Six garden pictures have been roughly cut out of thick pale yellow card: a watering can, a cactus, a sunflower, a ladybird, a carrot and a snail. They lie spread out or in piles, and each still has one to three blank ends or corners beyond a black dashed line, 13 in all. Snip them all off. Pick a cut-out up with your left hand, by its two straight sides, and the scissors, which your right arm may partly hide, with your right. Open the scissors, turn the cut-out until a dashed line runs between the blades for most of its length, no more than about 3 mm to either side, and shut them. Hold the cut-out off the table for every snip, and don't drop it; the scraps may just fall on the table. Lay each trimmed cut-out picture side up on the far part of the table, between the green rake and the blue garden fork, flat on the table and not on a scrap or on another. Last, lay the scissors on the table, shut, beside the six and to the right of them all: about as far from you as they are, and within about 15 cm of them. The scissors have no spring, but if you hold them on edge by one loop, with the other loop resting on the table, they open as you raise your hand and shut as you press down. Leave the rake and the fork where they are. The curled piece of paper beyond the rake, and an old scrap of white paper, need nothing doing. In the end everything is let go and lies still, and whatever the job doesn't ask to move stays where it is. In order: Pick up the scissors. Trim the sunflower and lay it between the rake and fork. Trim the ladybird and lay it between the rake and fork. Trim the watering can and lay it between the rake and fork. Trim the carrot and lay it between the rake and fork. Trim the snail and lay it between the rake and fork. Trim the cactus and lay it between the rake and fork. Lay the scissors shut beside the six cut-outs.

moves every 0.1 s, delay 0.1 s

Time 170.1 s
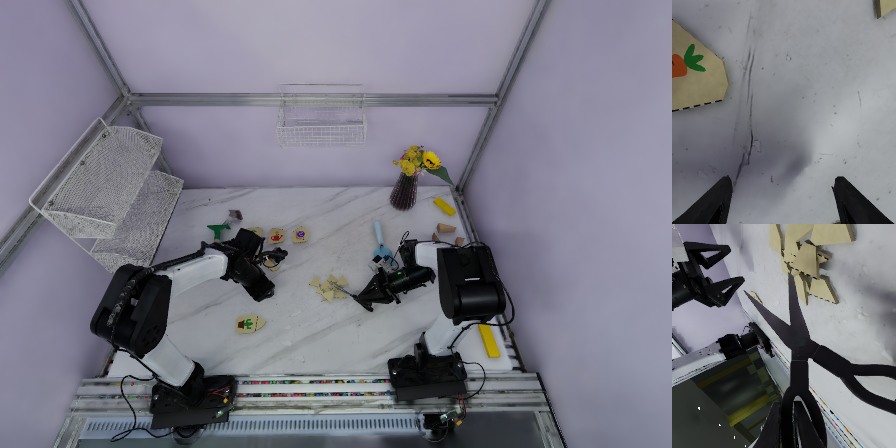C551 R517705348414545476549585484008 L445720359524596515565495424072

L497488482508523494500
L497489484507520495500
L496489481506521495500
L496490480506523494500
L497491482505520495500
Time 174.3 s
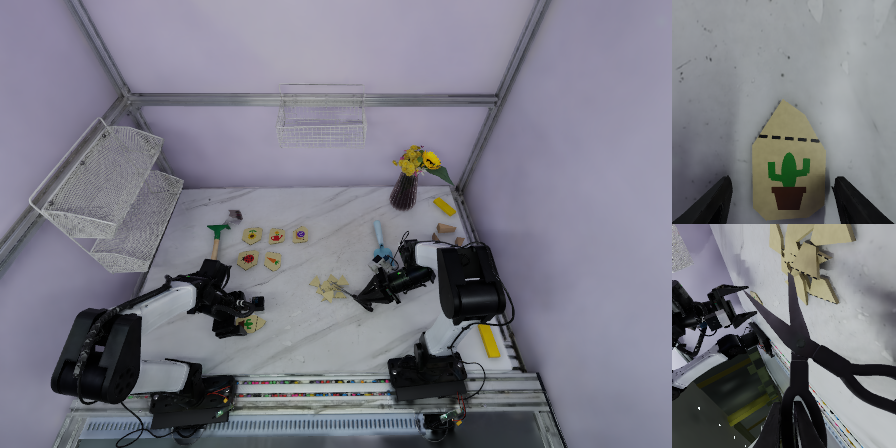C551 R517705348414545476549586484008 L435725335538592503510499400072

L499507495
L500507494
L500507494
L500505496
L500503498
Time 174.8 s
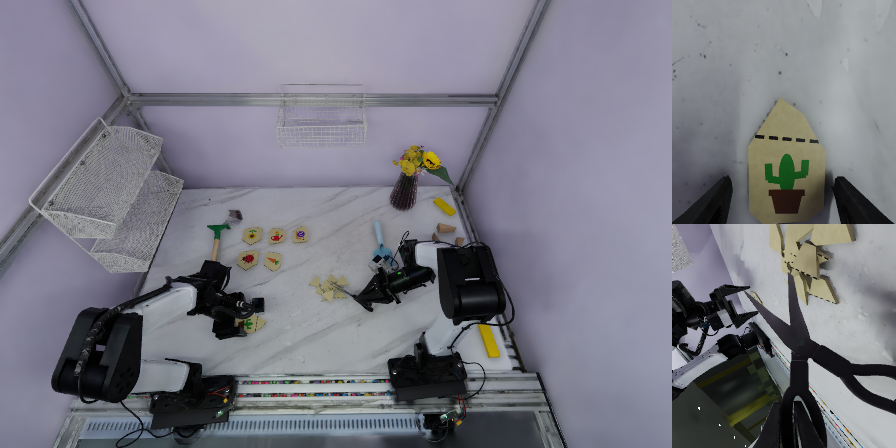C551 R517705348414545476549586484008 L434726334538592502510498400072

hold
hold
hold
L500500499500500500495
L500500499500500500495
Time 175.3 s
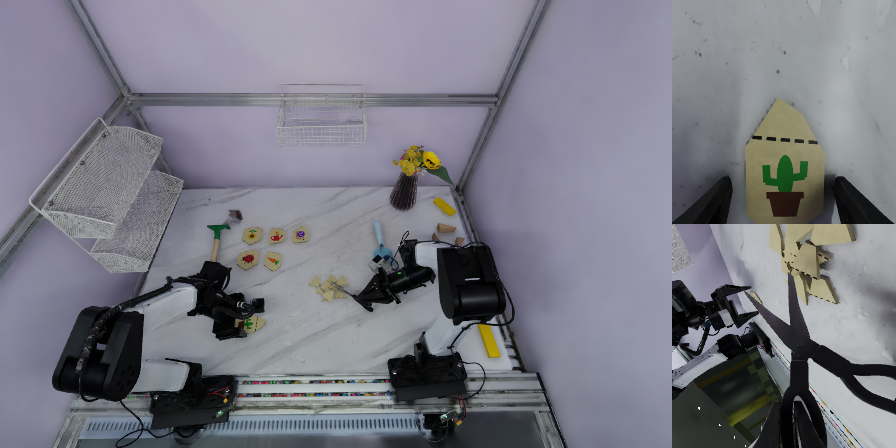C551 R517705348414545476549586484008 L434726334538592502510498400071

L500500499500500500490
L500500499500500500490
L500500499500500501490
L500500499500500501490
L499500499500500501490
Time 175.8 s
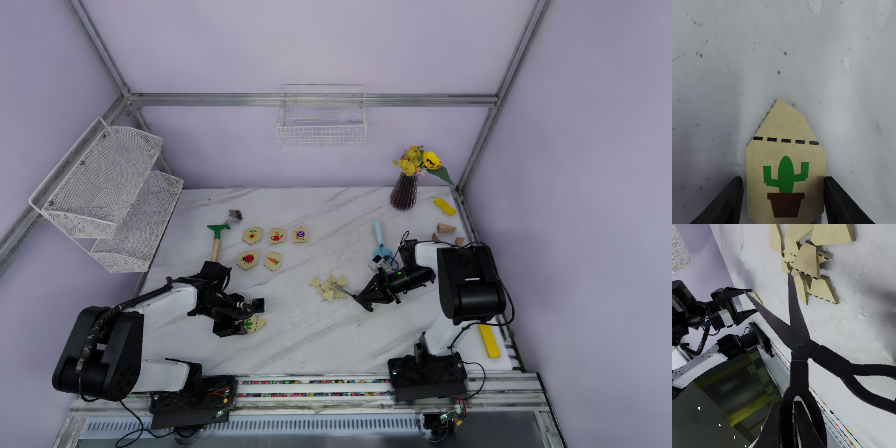C551 R517705348414545476549586484008 L434726334538592502510498400054

L499500499500500501490
L499500499500500501495
L499500499500500501495
L499494499500500501495
L499488499500500501505
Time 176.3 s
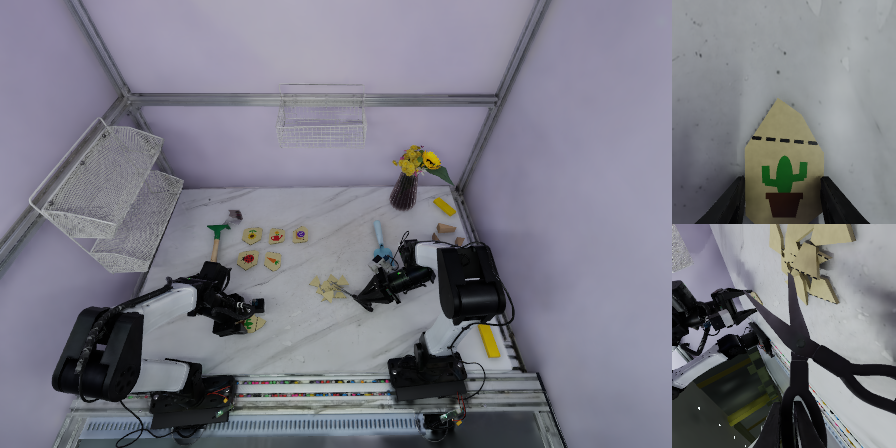C551 R517705348414545476549586484008 L434726334538592502510498400052

L499480501
L500473503
L502468506501499500500
L504468505500498500500
L515477506500490498500
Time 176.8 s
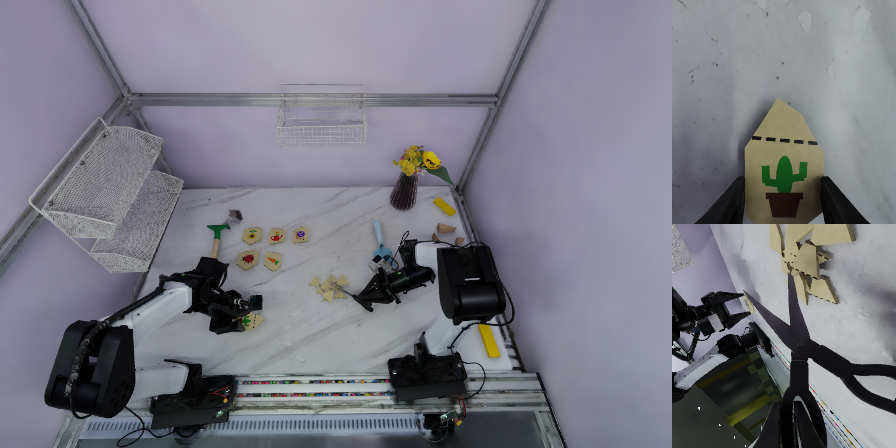C551 R517705348414545476549586484008 L435719334538592503510499400052

L526486509500484496500
L534492512501478494500
L536496518502473493500
L537498522504470492500
L538496527505469492500
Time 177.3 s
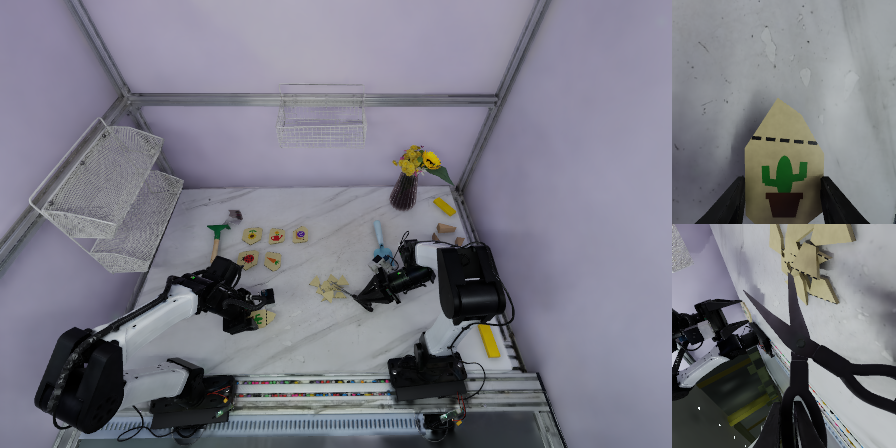C551 R517705348414545476549586484008 L445716333541591507525496403052

L539494530507468492500
L540493533508467491500
L539495532508467491500
L538495532509467491500
L539493533510467491500
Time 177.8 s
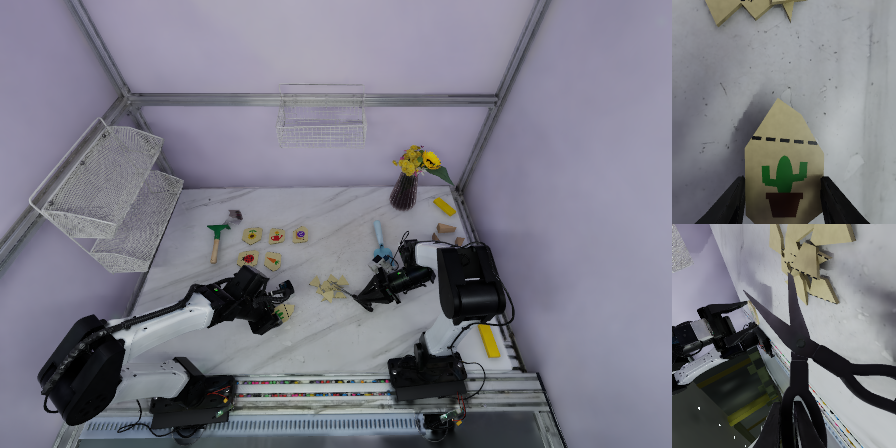C551 R517705348414545476549586484008 L460717337541589522553497415052

L540492534511467491500
L544489537512467490500
L549484541514467489500
L539480538513474489500
L537480539512481490500
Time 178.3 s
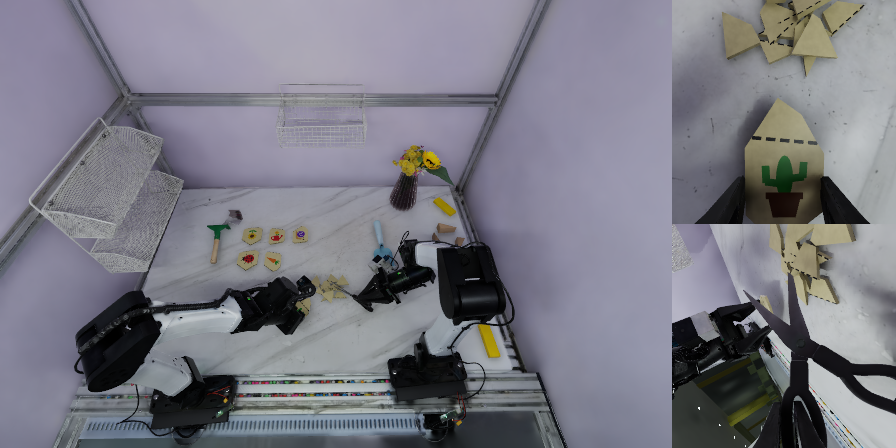C551 R517705348414545476549586484008 L474721342533587538576500435052

L536483538509486492500
L539486536508490494500
L539487530508493494500
L535487524507495495500
L531489521507496496500
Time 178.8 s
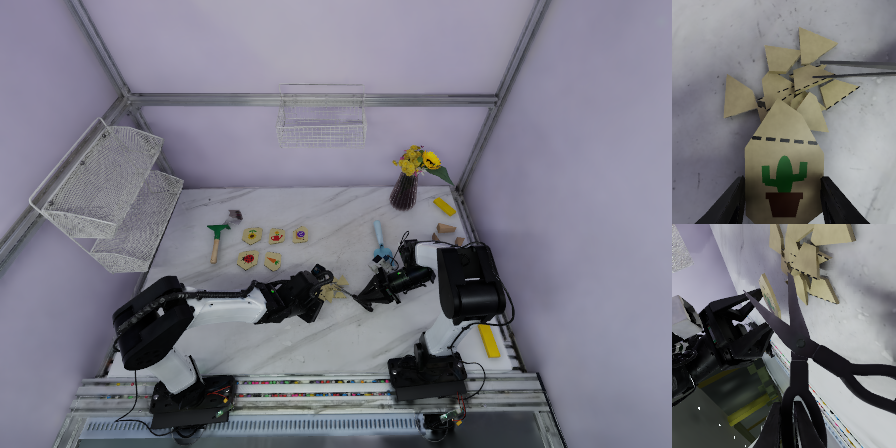C551 R517705349414545476549586484008 L485720350531584545583499444052

L523489518506496496500
L519490513506497497500
L517490510505497497500
L519490509505497497500
L518491508505497497500
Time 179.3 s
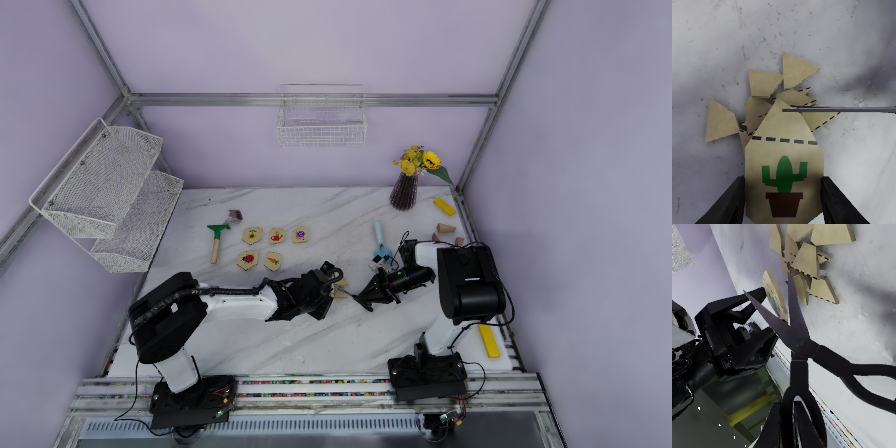C551 R517705349414545476549586484008 L492719352532583547583499445052

L516492508505497498500
L516493508505497498500
L516492508505497498500
L514491509505497498500
L511492509504497498500
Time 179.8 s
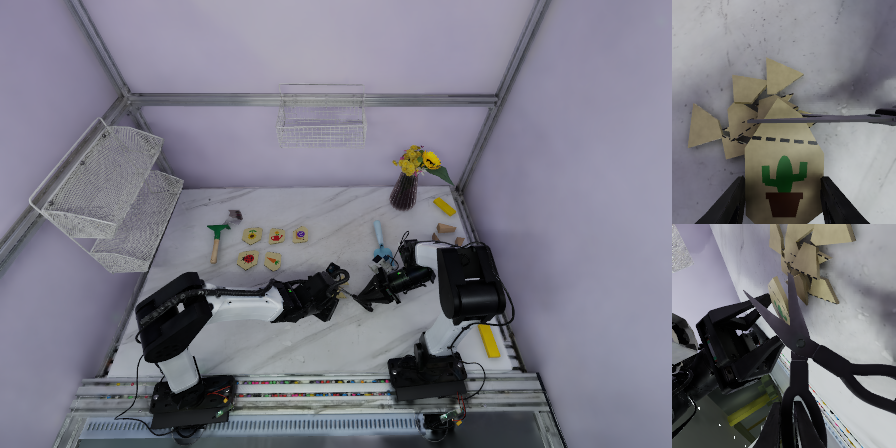C551 R517705349414545476549586484008 L495719351532582547583499445052

L509492510504497498500
L508493510504497498500
L508493510504497498500
L508493510505497498500
L507493509504498498500
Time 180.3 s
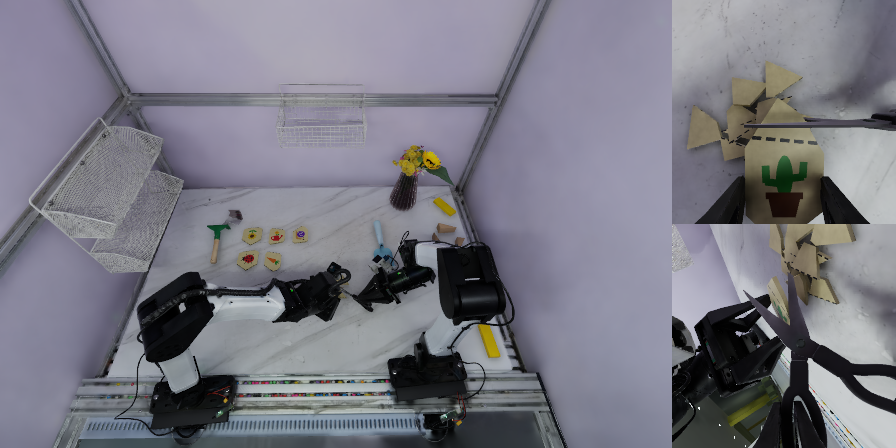C551 R517705349414545476549586484008 L496718352531582548584499446052

L506495506503499498500
L505496504502499498500
L503497503
L502498502
hold
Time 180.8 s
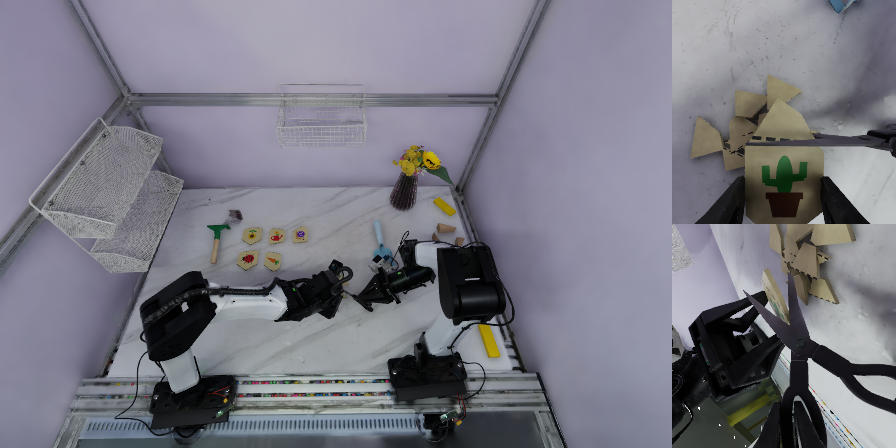C551 R517705349414545476549586484008 L498717353532580551585500447052

hold
hold
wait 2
R501503499504499505493
R502506498509498511493
R503509497512498516493
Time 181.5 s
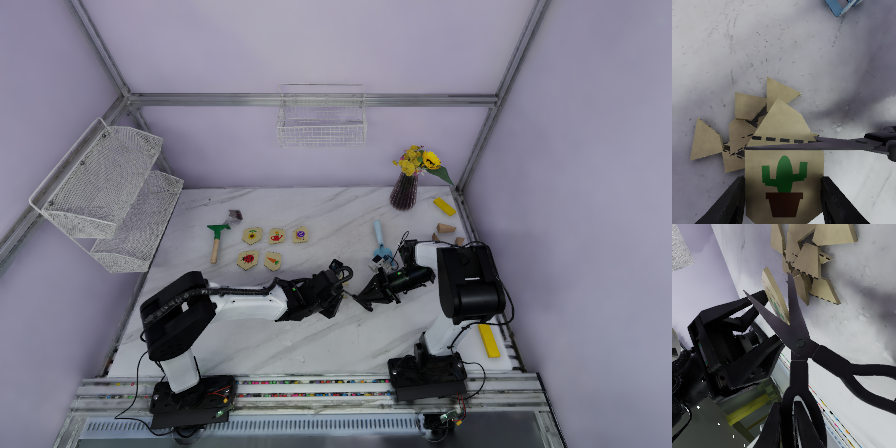C551 R517705348413544476548587486008 L498717354532580551585500447052

R504511496514498519493
R503510496517497520493
R503508496519497520493
R502512495515496513493
R501515494511495505493
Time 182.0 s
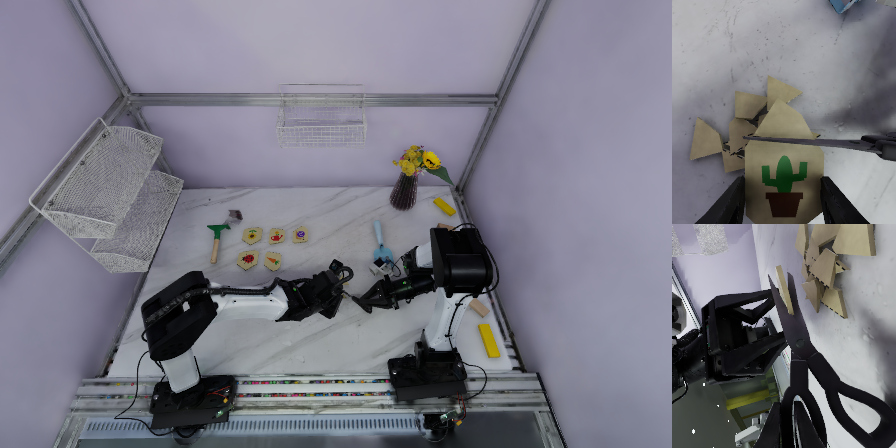C551 R518709348406526479527596498008 L498717354531580551585500448052

R501517494507495500493
R501517496505496498493
R501510497503497498493
R500503498503498498493
R500496499504499500493
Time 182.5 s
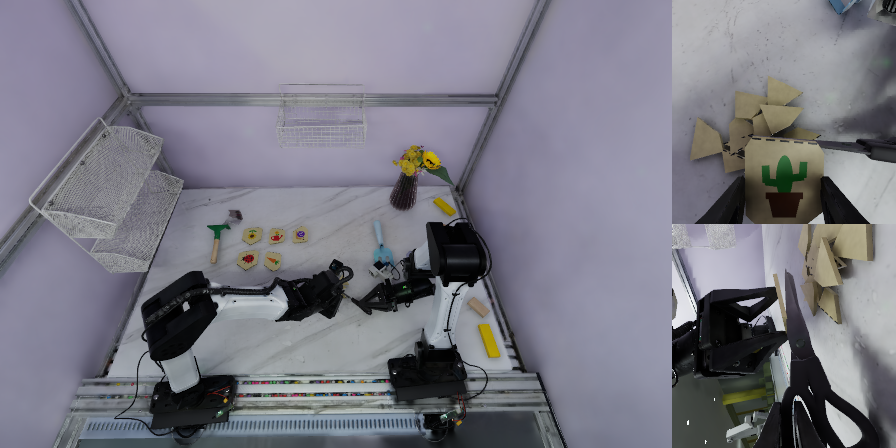C551 R518712348405522479522597503008 L498717354531580551585500448052

R500490500504500502493
R501487499500500497493
R501485499495501492493
R501488498494501492493 L490499498
R501495495493501493493 L481500496501501500500
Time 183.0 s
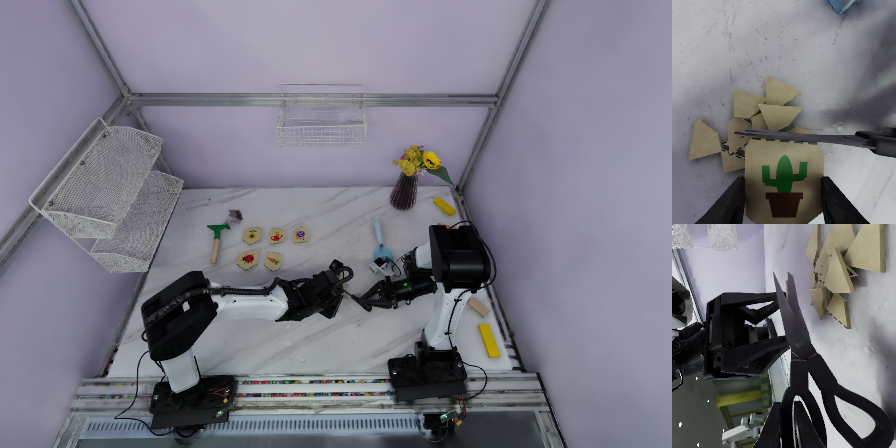C551 R518708349405525481524597506008 L498717354532580551585500447052

R501502493493500495493 L467501491
R501504493495499496493 L457502490
R501503493497499497493 L460502491
R501503493498499497493 L463500504499497501500
R501502494 L465500515497493502500
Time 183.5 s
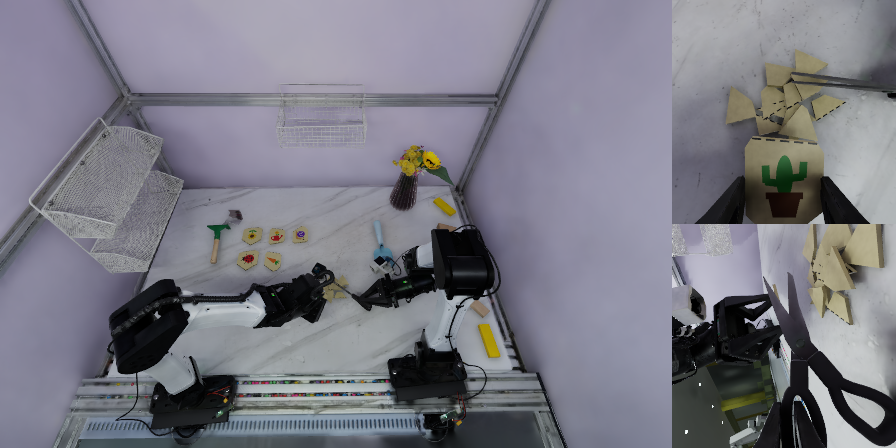C551 R518707349406527481527596500008 L486716350532580551585499448052

R501501497 L471503516496493503500
R503503498503499503493 L476506521494490505500
R505506496506499507493 L483505527492489506500
R506507496506499508493 L488503529493488505500
R505506497504500507493 L485508532491486505500
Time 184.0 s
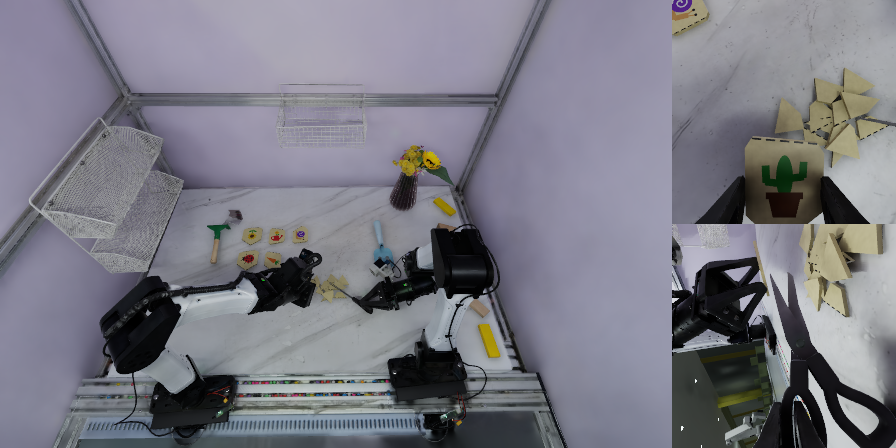C551 R519709347406527479527596503008 L478713361525581553591498460052

R502504499504500507493 L481513529488485506500
R501502500503500506493 L481514526488486506500
R500501501501501505493 L481512528488484506500
R501500503501502504493 L481512527488484506500
R501500503500502503493 L483514524488485505500
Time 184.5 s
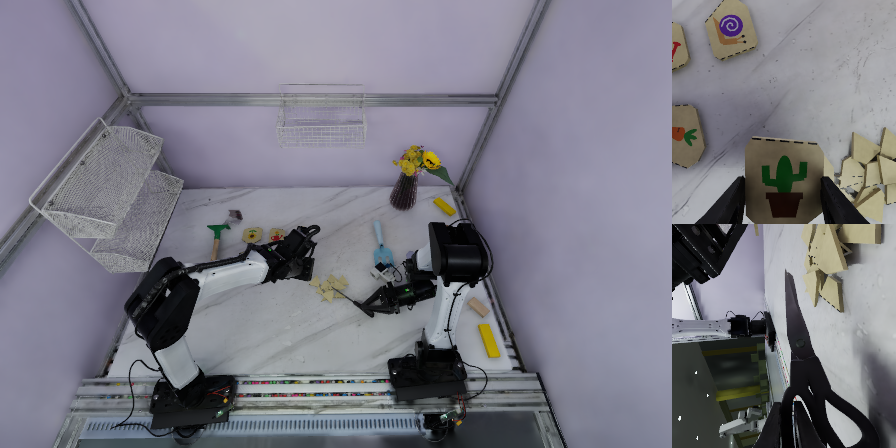C551 R519711345405523478522597508008 L475711377514586550597497478052

R501502506507503499493 L480515525488484505500
R501503509514505496493 L479515525486483505500
R501504512521506492493 L481523521486485503500
R502505516524507490493 L483530515486486501500
R502506519523508490493 L484542498487491501500
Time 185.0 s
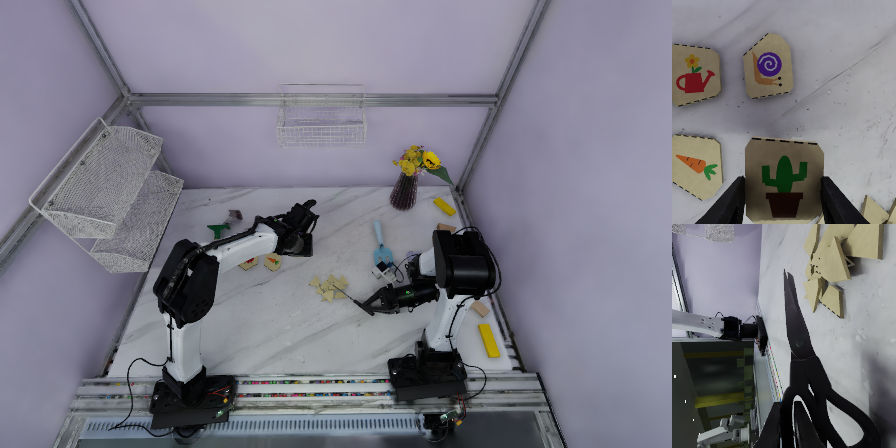C551 R520711346406530485527594521008 L471711392505589545600495498052

R502508520522508489493 L489547491488494501500
R502508521522508489493 L492542489491497501500
R502508522524509489493 L494538491494498501500
R502507523524510489493 L494532494496499502500
R502507524525510488493 L494528496497499503500
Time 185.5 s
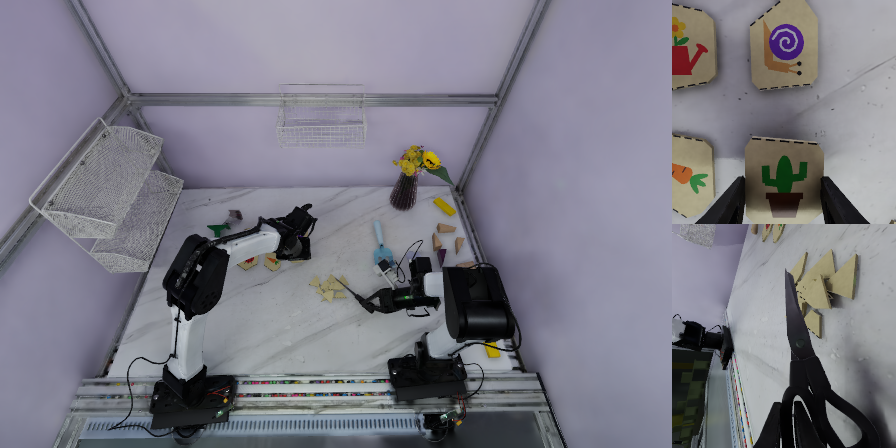C551 R520713348410544503541581543008 L469720392504593538600494503052

R503508526525511487493 L494524496498500505500
R505509528525513486493 L494523495498501506500
R506509528525514486493 L493521494498501507500
R507509528525515485493 L491520494498501507500
R509510528524517484493 L491520493498501507519
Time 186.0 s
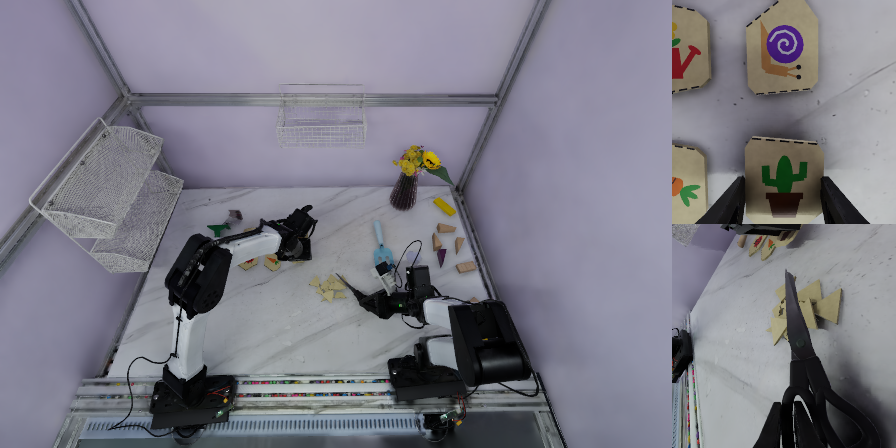C551 R518715350417550524553560560008 L470722393504592539600494504052

R510510528523518483493 L492520493497501507518
R512508528521520482493 L492519492497501506511
R513506527520520481493 L494517493497501505500
R514500526519521480493 L496511494498501504500
R514494525519520482493 L499504498
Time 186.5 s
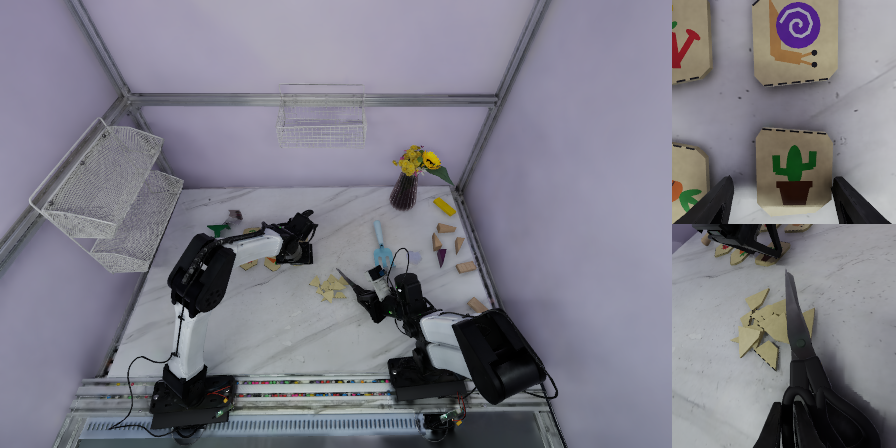C551 R518719355432557546570530565008 L468726391500593538600499503069

R513490522517517487493
R513488521514515491493
R512488519512513492493
R509486516511511493493
R506483515511510493493
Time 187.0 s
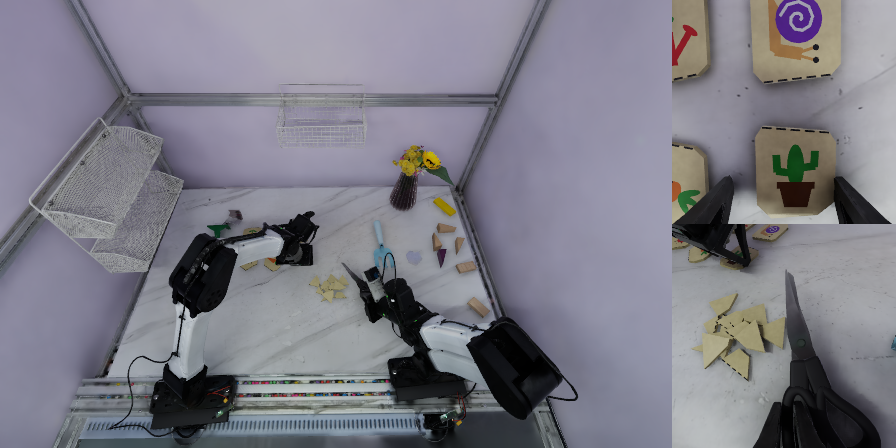C551 R520718358449560562581508558008 L468726391499593538600500502069

R504481516512509494493
R502481517510508497493
R501481517509507500493
R499480517508505502493
R497480515507504503493
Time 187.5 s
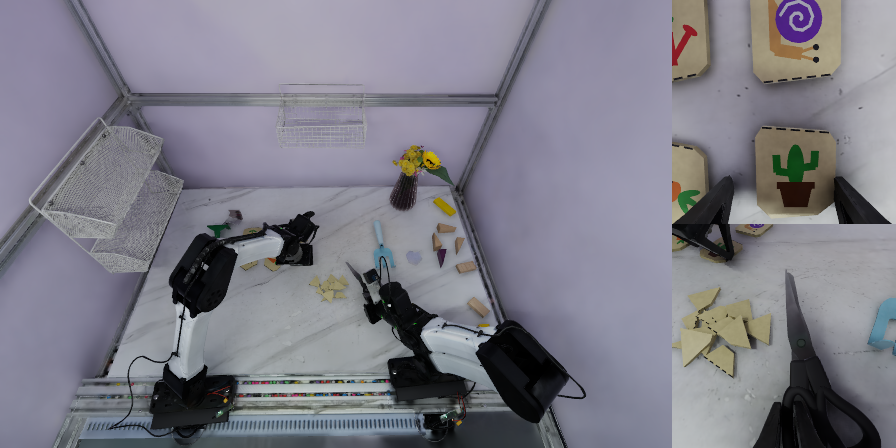C551 R522718358459561568584498554008 L468726391499593538600500502069

R495480515507503504493
R495480515507502504493
R495482513507502504493
R496487509505501503493
R498492505503501502493
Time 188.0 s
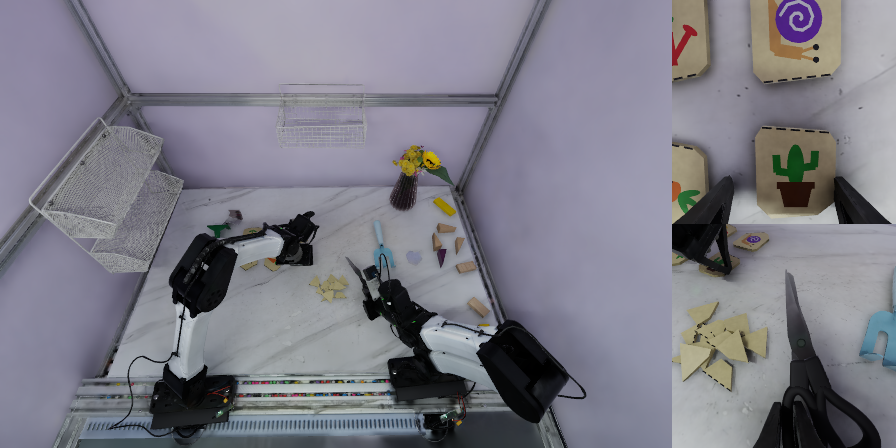C551 R521715361459558571585497552008 L468726391499593538600500502069

R499496503
R499498501
hold
hold
hold
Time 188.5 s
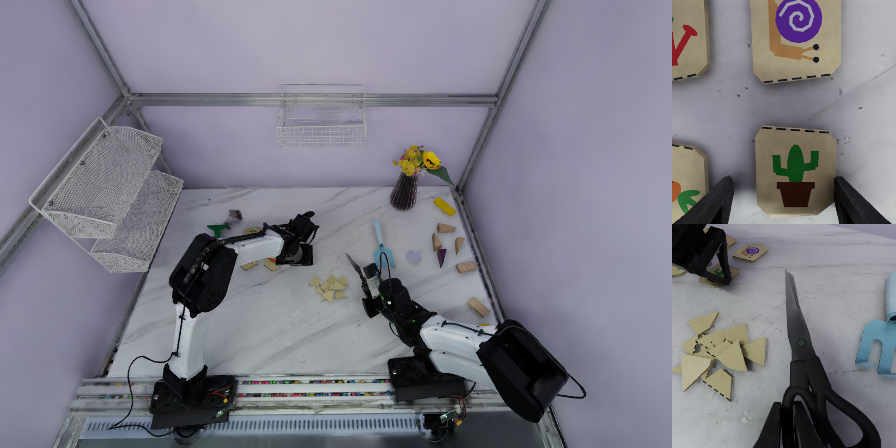C551 R521713362459555572586497551008 L468726391499593538600500502069

L500494500
L500488500
L500479500
L501471502
R490498510497505500493 L502464503
R479496520494511500493 L502458503503500498500
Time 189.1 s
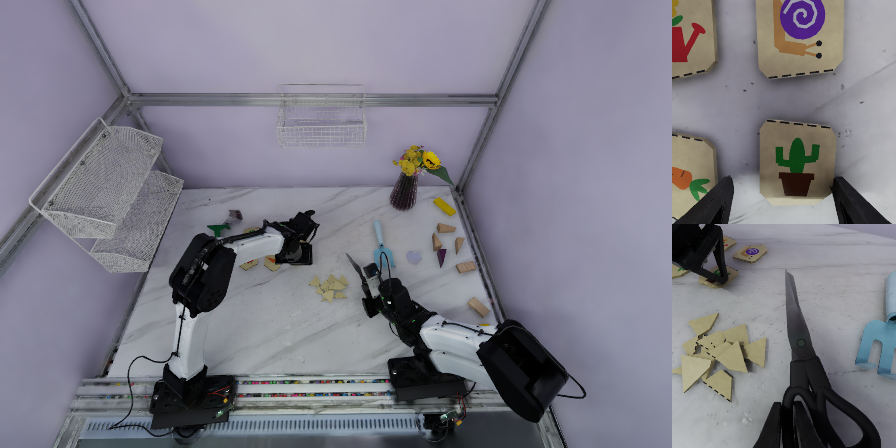C551 R521713362459555573586497551008 L467724390497594535600502502069

R479495520495510501493 L502462503503500497500
R480495522495514502493 L492459497503500497500
R483495522494517502493 L483457491503500497500
R481498522492517500493 L480457488503500497500
R482500522491517500493 L471465483503500497500
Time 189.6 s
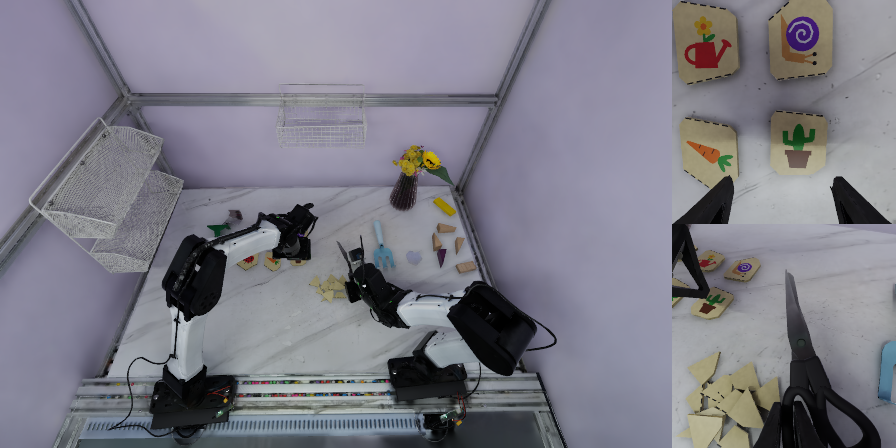C551 R509709372467559573592502539008 L465715389497594535600502502069

R486506519490518498493 L465476480
R486512517488518497493 L461484476500501498500
R494514508490513496493 L475485486502501497500
R496515508490514496493 L478483488503502496500
R495517510489515495493 L476483485503502496500
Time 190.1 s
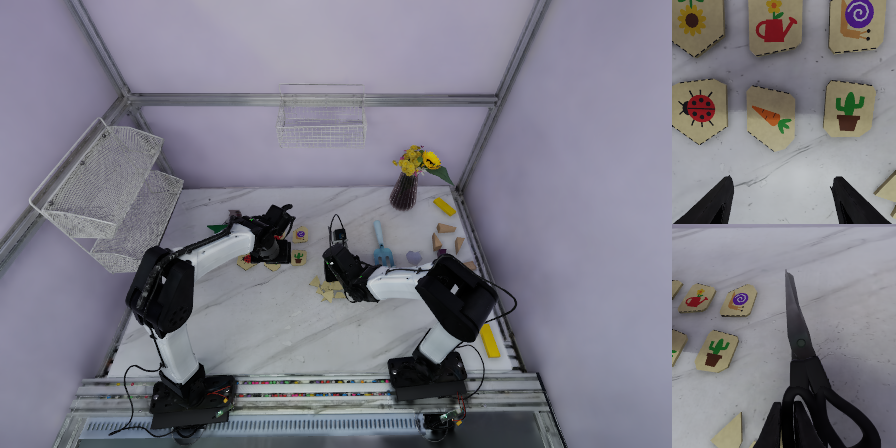C551 R498706383478564574597509521008 L452709381496594533600503504069

R486518516488516495493 L468484480502502497500
R493515508491512496493 L476483488504502496500
R496516506491512495493 L477484487504502497500
R498520505489513494493 L475486484503503497500
R490520512488514494493 L467487479502502497500
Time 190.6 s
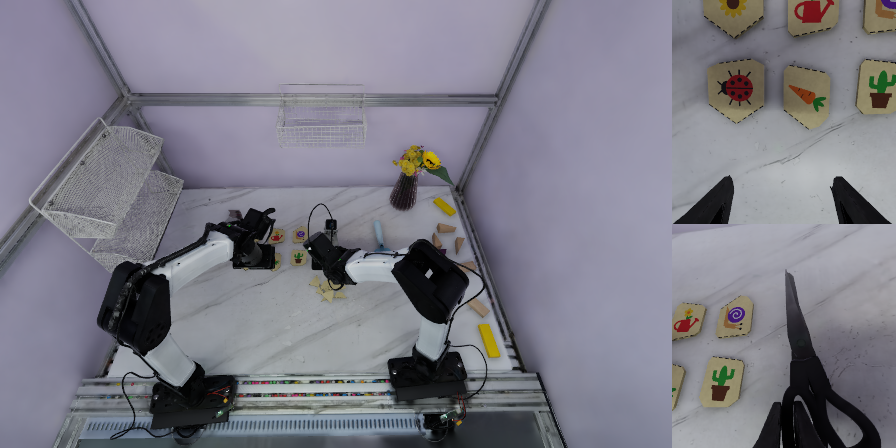C551 R491708391488570570599512505008 L441706374497594533600502504069

R496517505491510494493 L476487486503502497500
R502520499492508494493 L477487485503503497500
R507525495492507492493 L476489482502504497500
R503529498492508492493 L468489477501503498500
R504524497493506493493 L477489484502502498500
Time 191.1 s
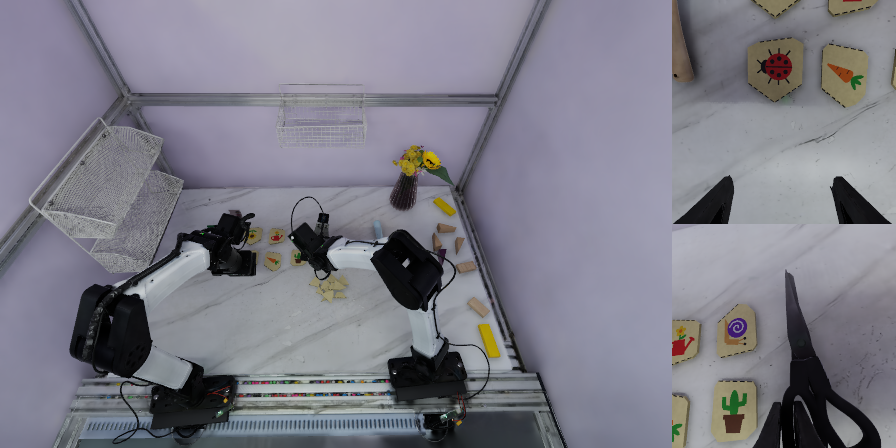C551 R485711397495575566599513493008 L428704367497595532600501504069

R508522494495504493493 L480490484502503498500
R511520491496502493493 L481493484501504498500
R510521492497501493493 L477493482501503498500
R510522492497500493493 L481492485502503498500
R510522492497500494493 L487493487502504498500
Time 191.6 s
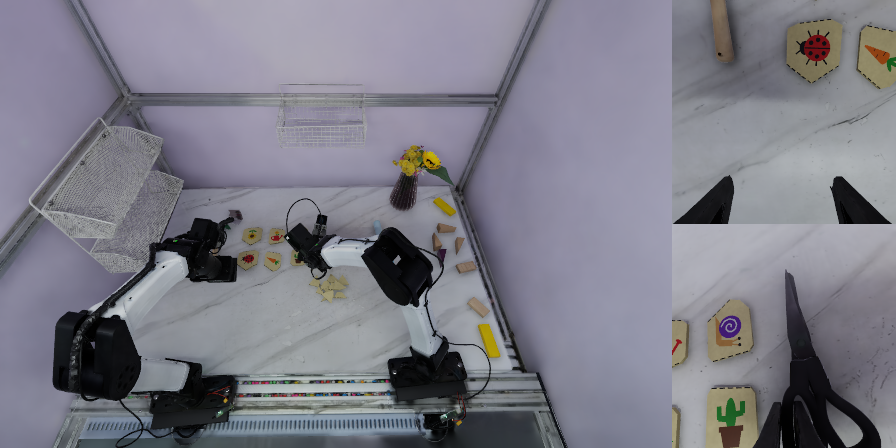C551 R484715398498577564599513489008 L417701361497595532600502505069

R510521492497500494493 L490495489502504498500
R511522491497500494493 L492495491502503498500
R511522491497500493493 L493495492502503498500
R511522491497500493493 L495495493503502498500
R511521491497500493493 L496496494503502498500
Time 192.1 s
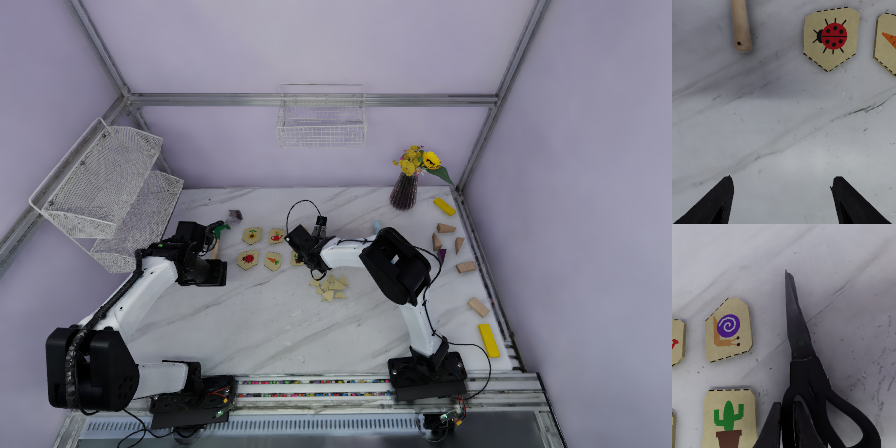C551 R483717398497576565598513489008 L412700358497595531600502503069

R511522491497500493493 L498496495503502498500
R512524490497500493493 L500496498503502498500
R512523490496500493493 L502496499503502498500
R512521490496500493493 L502496499503501497500
R512518491497500493514 L502496499503501497500
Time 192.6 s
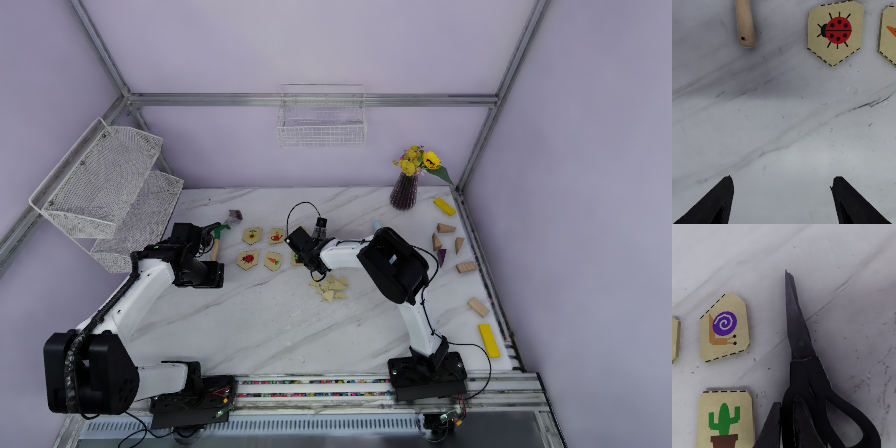C551 R483719398497576564598513489008 L411700356498595530600502502069

R511518491497500493508 L502496500504501498500
R511518490497500493506 L502496500503501498500
R512518490496500493500 L501497501
R511517490496500493500 L501498503
R510514491497500494500 L500499503
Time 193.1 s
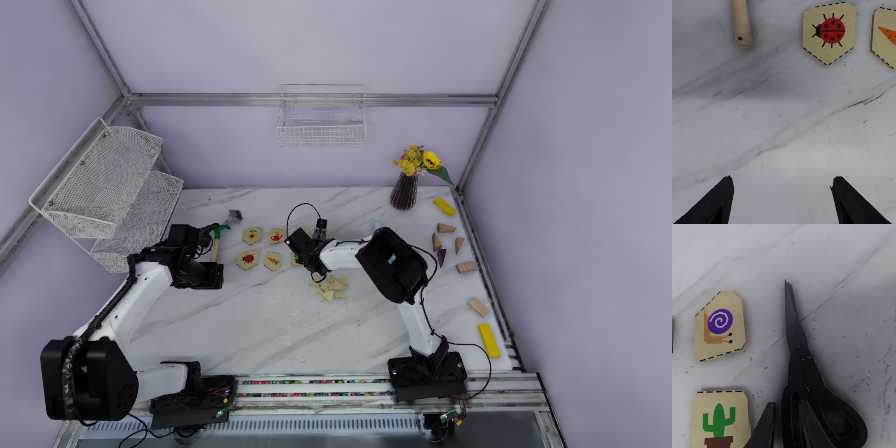C551 R484720398498576564599512488016 L412699355500595532600499501069

R510513491497500494500 L500499503
R509512492497500495500 L500499502
R507508495498500496500
R505505497498500497500
R504504497
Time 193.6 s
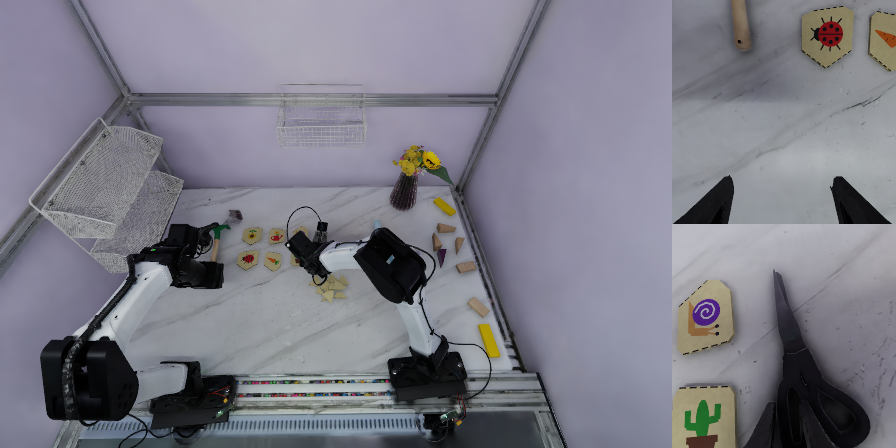C551 R485722397501577564599509488016 L412699356501594533600499501069

R503504497
R502503498
R502503498
R501503498
R501503498
R500502499
R500502499
R500502499
R500502499
R500502499
R500502499
R500502499
hold
R500502499
hold
R500499499
R500496499
R500491499
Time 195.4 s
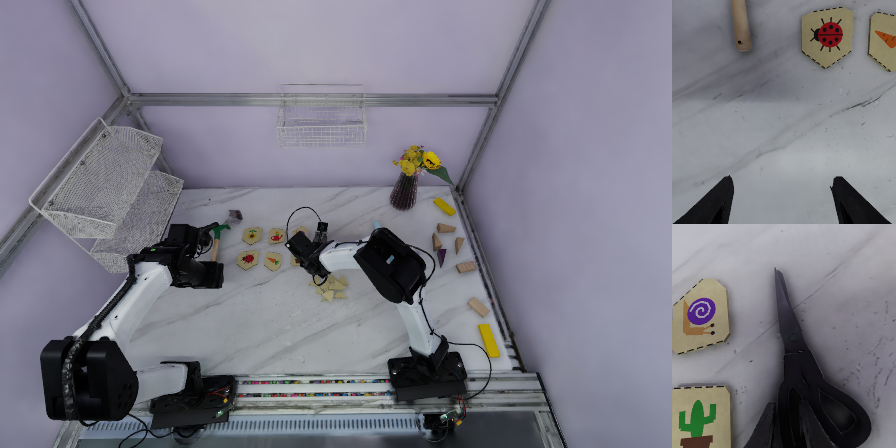C551 R486723396502578563599507488016 L412699356501594533600499501069

R500486500
R499478501
R497470503503500503500
R494454506505500504500
R494439508506501506500
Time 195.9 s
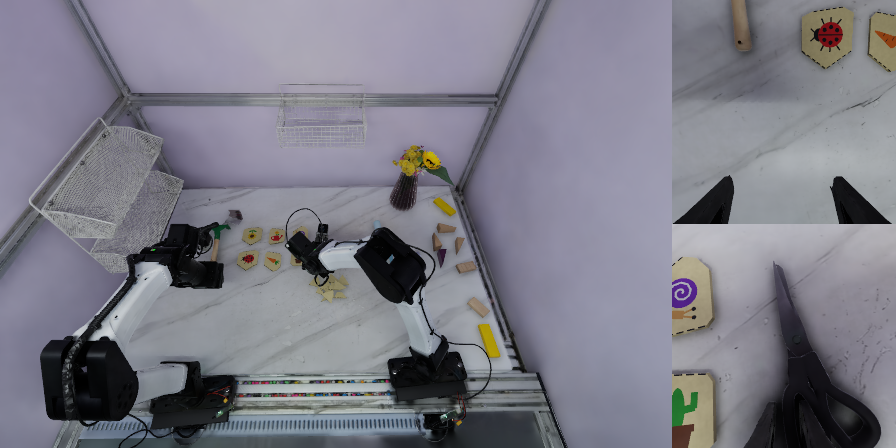C551 R488724393506582558599501488016 L412699356501594533600499501069

R506429504508501507500
R520424500509501509500
R532436494509501508500
R539453492508501505500
R536468492507500504500
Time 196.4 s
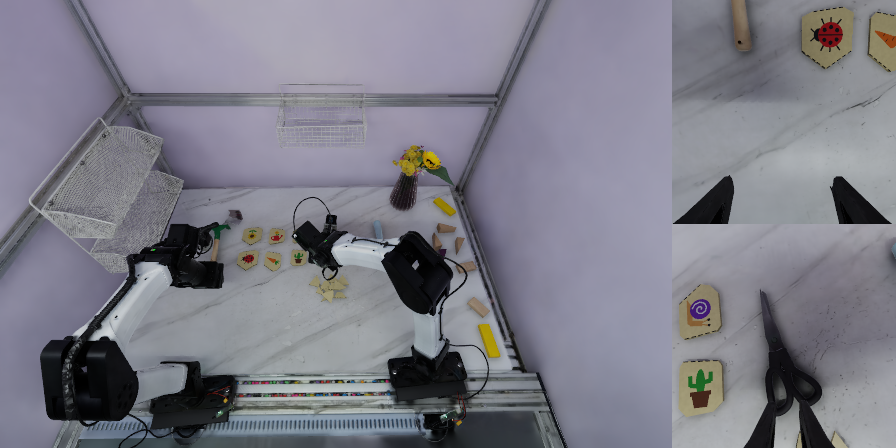C551 R496708390504582558599503488016 L412699356501594533600499501069

R529473494507499504500
R522471498508499505500
R515469502509499506500
R511470504509500506500
R508473505509500506500
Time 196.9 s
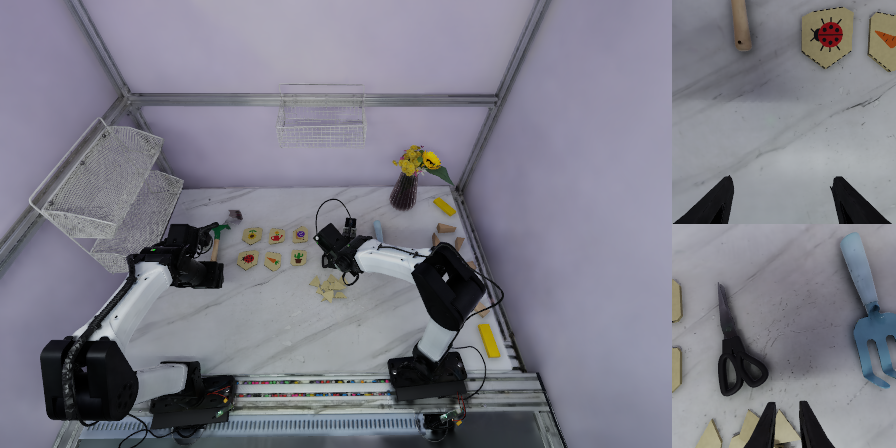C551 R509705384506583556599501488016 L412699356501594533600499501069

R506475505509500506500
R505476505509500506500
R504475506509500506500
R504474507510500506500
R504474507510500506500
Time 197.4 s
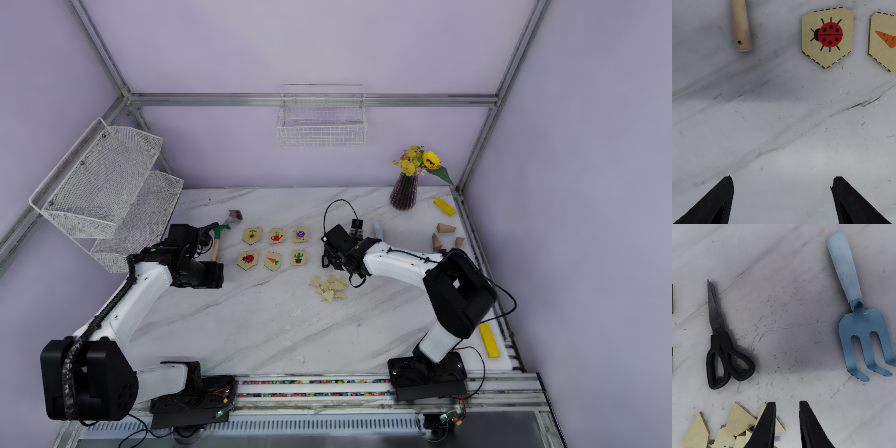C551 R513705382505583556599502488016 L412699356501594533600499501069

R504475507510500505500
R500476509510500506500
R498477510509500506500
R497477510509500506500
R497477510509501506500
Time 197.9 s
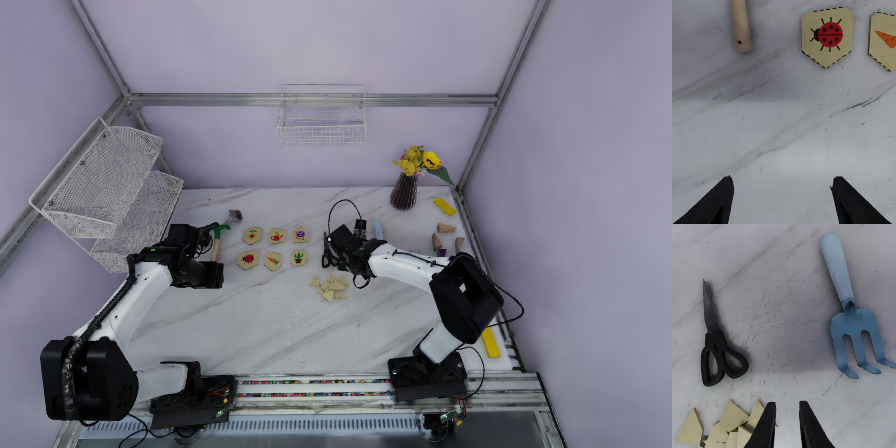C551 R515704381505583556599502489016 L412699356501594533600499501069

R496477510510501505500
R496476510510501505500
R496479510509501505500
R497484509508501503500
R498491507505501502500
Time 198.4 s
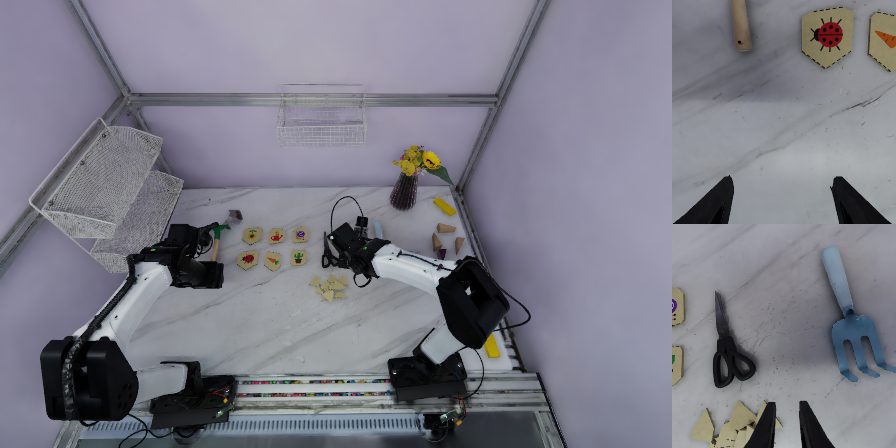C551 R515700382502580560599506489016 L412699356501594533600499501069

R499496505503500500500
R500498502
hold
hold
hold
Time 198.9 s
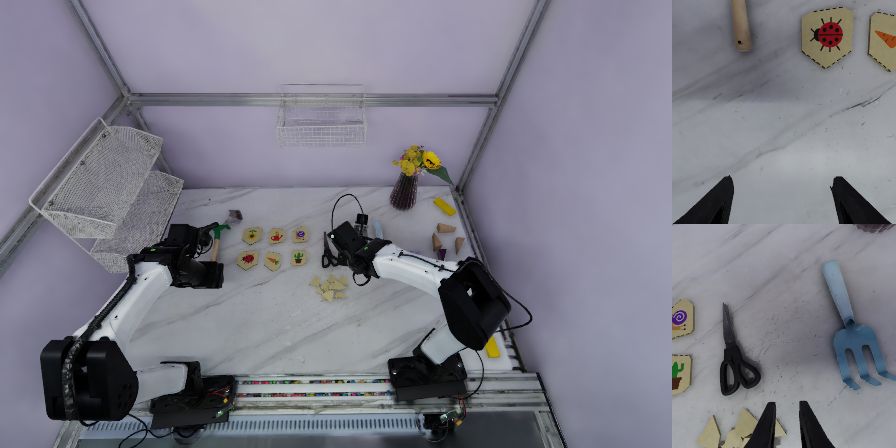C551 R514698384501578563599507489016 L412699356501594533600499501069

hold
hold
hold
hold
hold
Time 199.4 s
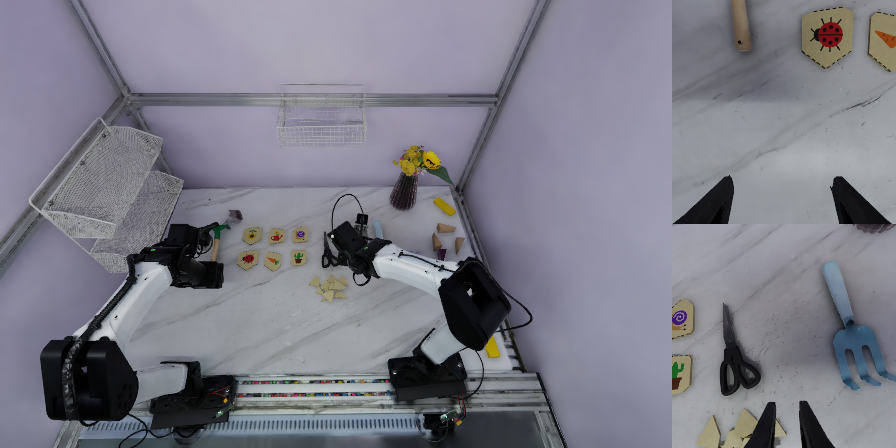C551 R514698384501578563599507489016 L412699356501594533600499501069

hold
hold
hold
hold
hold
